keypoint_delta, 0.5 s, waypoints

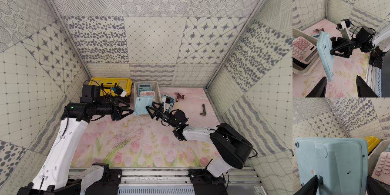R 30 552 385, -81 -17 56, 42 51 75, 78. L -86 455 300, 86 43 28, 41 -25 -88, 50. Camera 799, 0 77 63, 100 0 0

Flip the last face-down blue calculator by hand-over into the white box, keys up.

R503472491519476500489450478 L501500502500497500505497492
